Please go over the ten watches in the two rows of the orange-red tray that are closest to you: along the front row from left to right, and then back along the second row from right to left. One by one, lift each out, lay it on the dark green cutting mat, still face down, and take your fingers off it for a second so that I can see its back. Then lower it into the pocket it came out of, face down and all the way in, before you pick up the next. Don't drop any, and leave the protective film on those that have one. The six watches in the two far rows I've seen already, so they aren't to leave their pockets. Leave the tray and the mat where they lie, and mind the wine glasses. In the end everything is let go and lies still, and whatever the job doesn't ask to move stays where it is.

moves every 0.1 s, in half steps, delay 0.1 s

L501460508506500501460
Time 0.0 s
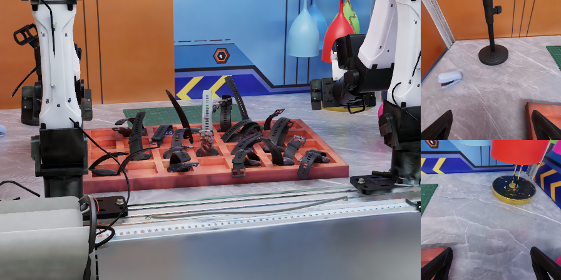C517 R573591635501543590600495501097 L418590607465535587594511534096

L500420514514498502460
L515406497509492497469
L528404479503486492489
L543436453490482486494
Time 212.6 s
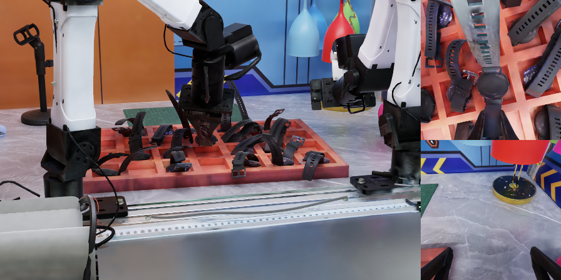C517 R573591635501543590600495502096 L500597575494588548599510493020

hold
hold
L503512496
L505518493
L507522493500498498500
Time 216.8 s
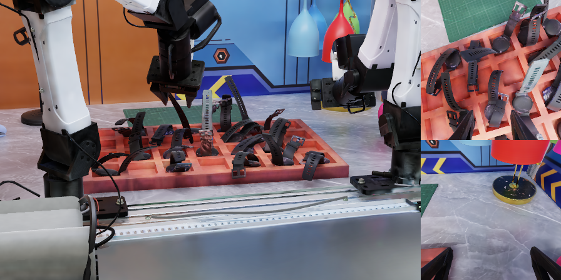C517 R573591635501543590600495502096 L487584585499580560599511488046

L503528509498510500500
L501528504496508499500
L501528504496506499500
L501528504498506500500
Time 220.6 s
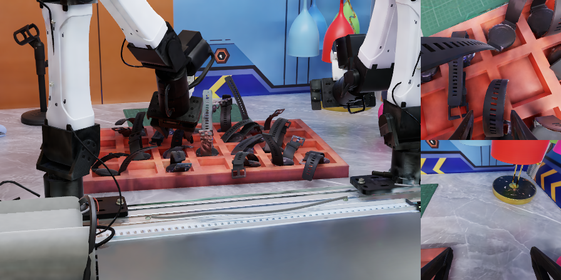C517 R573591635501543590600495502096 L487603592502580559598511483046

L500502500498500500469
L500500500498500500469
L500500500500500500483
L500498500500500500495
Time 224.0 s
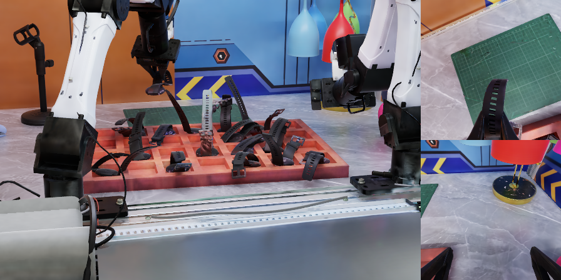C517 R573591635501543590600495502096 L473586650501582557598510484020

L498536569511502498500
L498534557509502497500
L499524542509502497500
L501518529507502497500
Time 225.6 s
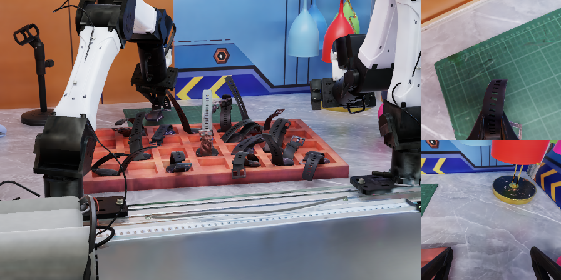C517 R573591635501543590600495502096 L471603659502582557598510483020

L501506504
L501506504
L501504504
hold
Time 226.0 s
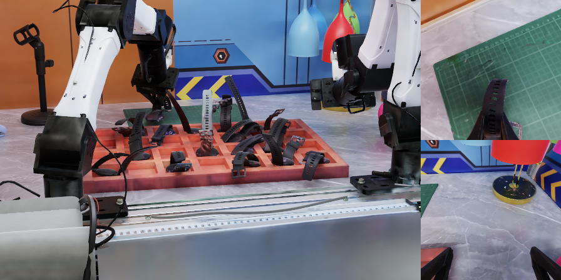C517 R573591635501543590600495502096 L471603660502581558598510483020

hold
hold
hold
hold
L500498500500500500527
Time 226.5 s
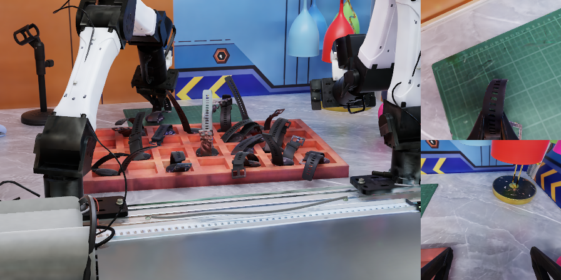C517 R573591635501543590600495502096 L471604660502581558598509483020

L500498500500500500527
L500498500500500500516
hold
hold
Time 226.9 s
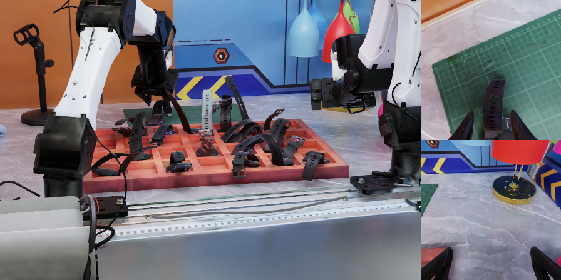C517 R573591635501543590600495502096 L471604660502581558598509483046

hold
L501462506508500499515
L502424513515500497515
L501390504517500497522
L501354496519500497515
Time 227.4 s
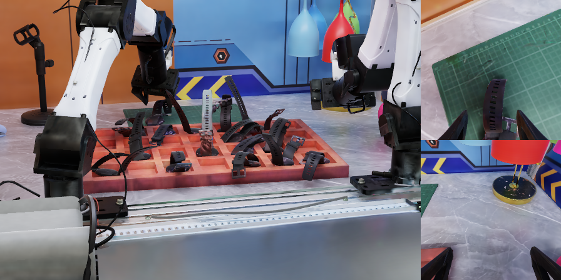C517 R573591635501543590600495502096 L471604660502581558598509483064

L500358498519500497508
L499358492517500497500
L497374483513500498500
L497432483504500499500
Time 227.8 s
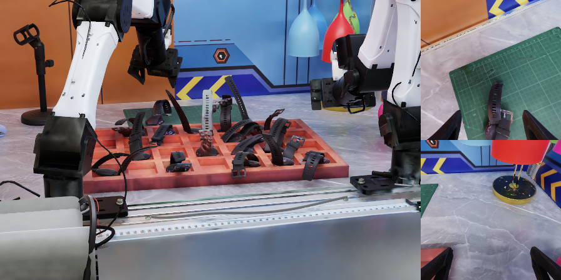C517 R573591635501543590600495502096 L472590660503577563598509483075

L498476489500500500500
L498518498498500502500
L500544498494500501500
L500546498494500501500
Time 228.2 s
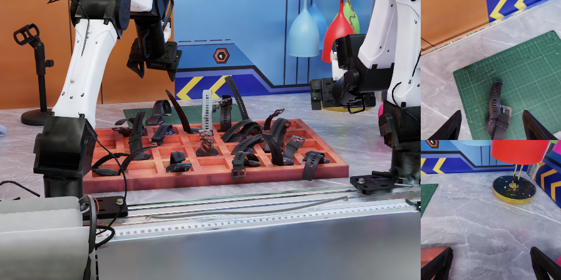C517 R573591635501543590600495502096 L471587659503577563598509483075

L500562498491500503486
L500564498491500503486
L500558500494500501492
L500544500
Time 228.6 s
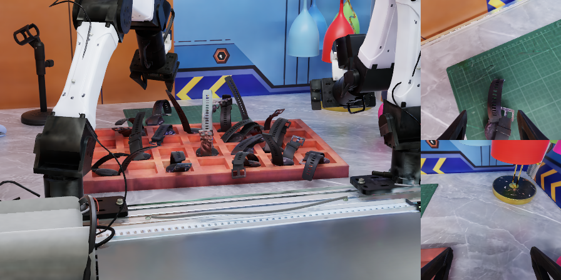C517 R573591635501543590600495502096 L471595659503580560598509483062

L502536500498500502485
L502530502498500500485
L502530502498500500492
L502532500
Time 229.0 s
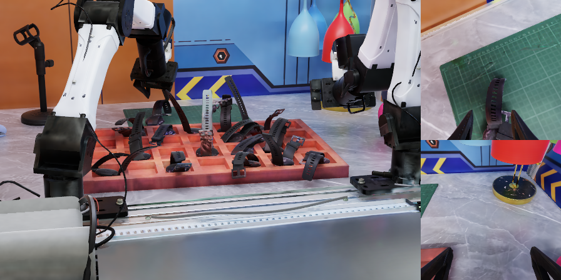C517 R573591635501543590600495502096 L471600659503580559598509483047

L500528498
L500526500
L500526500
L502528502
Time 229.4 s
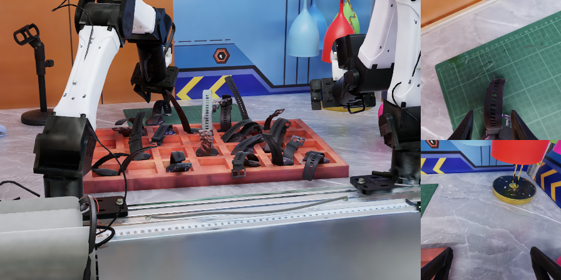C517 R573591635501543590600495502096 L471602660503581559598509483047

L500522500
L500518498
L501512496
L501510496
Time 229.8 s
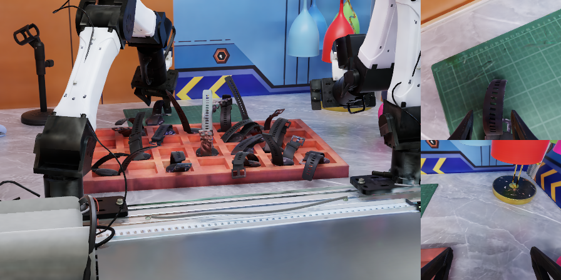C517 R573591635501543590600495502096 L471604660503581559598509483047

L501510496
L501510496
L500506498
L500506498
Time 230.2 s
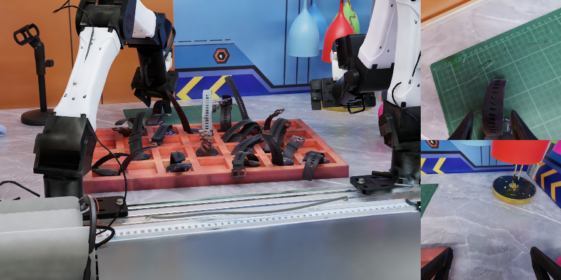C517 R573591635501543590600495502096 L471605660503581559598509483047

L500504498
hold
hold
hold
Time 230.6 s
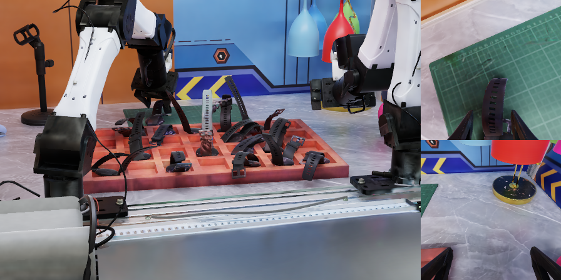C517 R573591635501543590600495502096 L471606660503581558598509483047

hold
L500500500500498500468
L500500500500498500468
L500500500500500500484
hold
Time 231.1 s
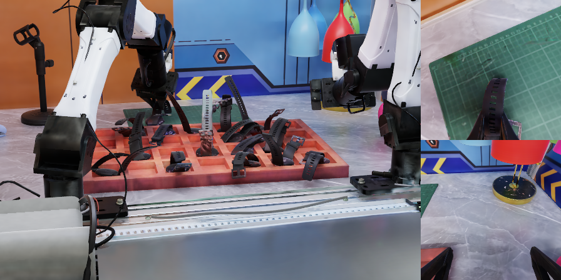C517 R573591635501543590600495502096 L471606660503581558598509483020

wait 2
L505456507508500499506
L510414514514500498500
L516376503517502497500
L522338490517502497500
L520344491517502497500
L517346473515500497500
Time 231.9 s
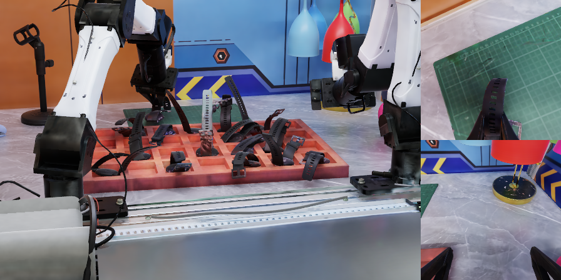C517 R573591635501543590600495502096 L471601659503581558598509483020

L517366452509500497500
L515380425502498498500
L512388411500496500500
L510388406
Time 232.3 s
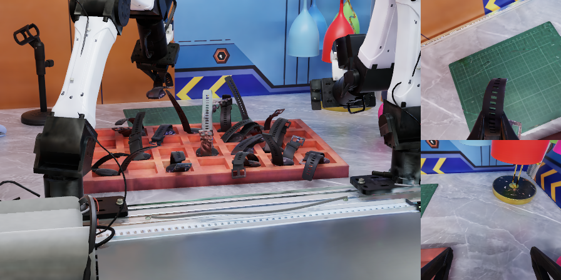C517 R573591635501543590600495502096 L473586653504580560598509482020

L508386408504492501500
L508392410504492501500
L505402412504490501500
L502416409504490501500
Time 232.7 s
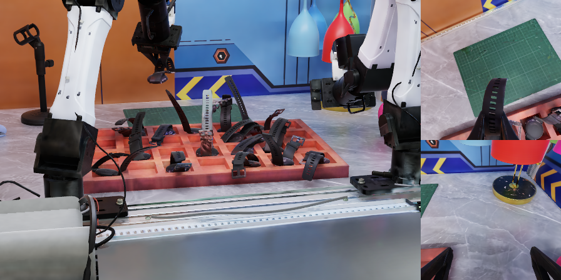C517 R573591635501543590600495502096 L475574640503581559598509484020

L500426407504488501500
L499434404504486501500
L499436404506486499500
L499442404508486499500
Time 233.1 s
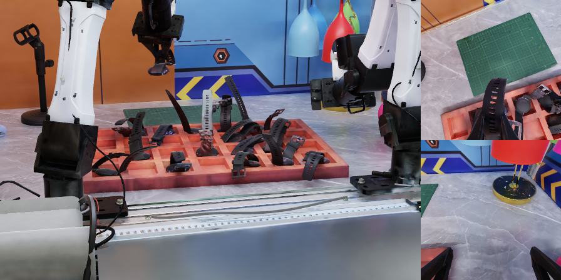C517 R573591635501543590600495502096 L476568627500581558599509487020

L497446404508484499500
L499454404508484499500
L499460404508482499500
L499470404506482499500
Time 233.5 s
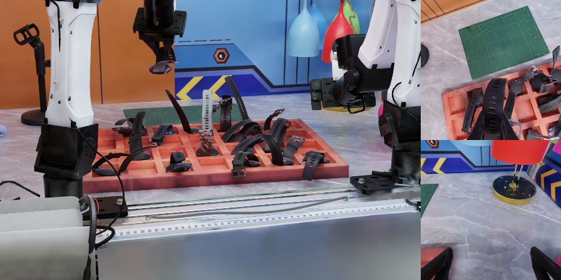C517 R573591635501543590600495502096 L478564613498581559599509492020

L496476406508482499500
L496486408508482499500
L496492408508480499500
L497498412508480499500
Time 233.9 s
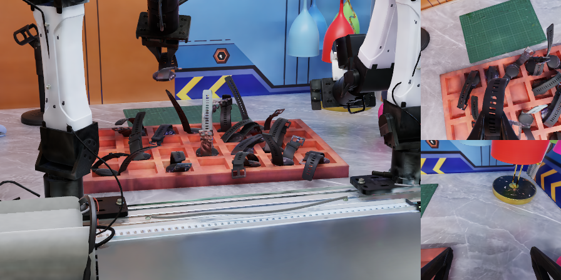C517 R573591635501543590600495502096 L480565599495581559600509496020

L496502416508480499500
L497514424508478499500
L496522430508478499500
L496536455508476499500
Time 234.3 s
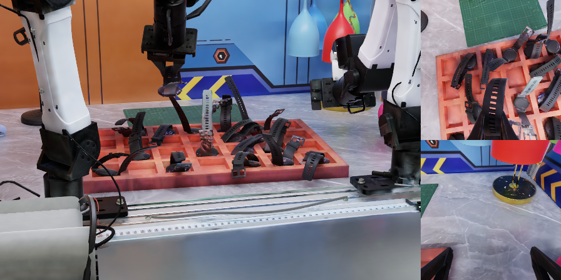C517 R573591635501543590600495502096 L482570585492581558600509501020

L496546479510476500500
L494546513510478500500
L496548536510482500500
L496546548508486499500
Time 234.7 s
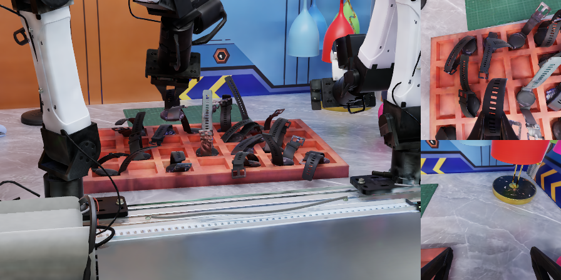C517 R573591635501543590600495502096 L483581581486582556599511509019

L493536550508488499500
L490524545508490499500
L495516538508494499500
L497512528508496499500
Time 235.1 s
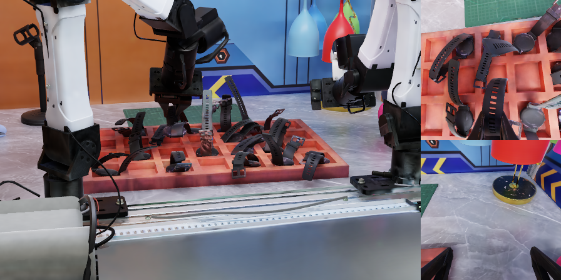C517 R573591635501543590600495502096 L482590587483582555598511514019

L496510522506498501500
L495506517
L493502515
L494502511
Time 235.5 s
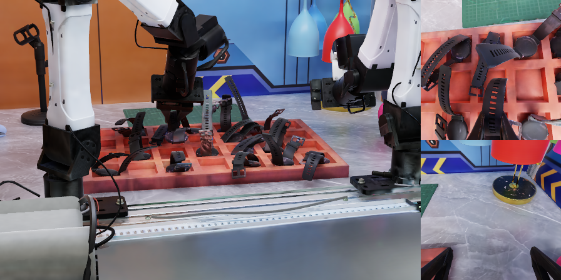C517 R573591635501543590600495502096 L482594591483581556598510516019

L495504507
L493508505
L493506505
L493500503
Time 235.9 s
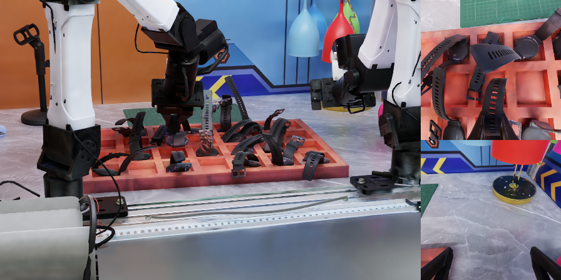C517 R573591635501543590600495502096 L482596591483581556598510516019

L495492503
L494490501
L494490501
L494490501
